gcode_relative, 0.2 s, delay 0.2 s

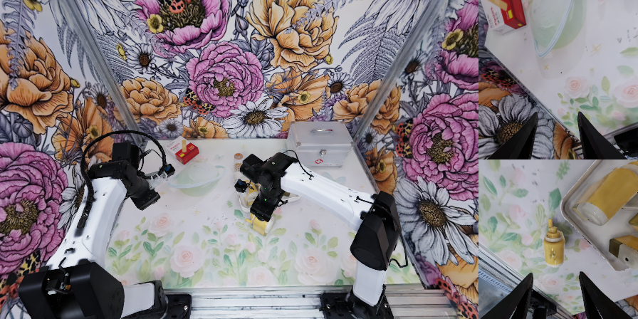R 263 -35 143, 3 2 -100, 85 -52 2, 66. L 301 358 189, 34 6 -94, -72 -63 -30, 57. Camera -62 58 798, 65 -1 -76, -1 -100 0

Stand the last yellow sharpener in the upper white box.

T1 G91 G1 X-0.4 Y0.1 Z-1.9 A0.1 B-0.1 C0.1 S66.0
T2 G91 G1 X0.0 Y0.0 Z0.0 A0.0 B0.0 C0.0 S57.4
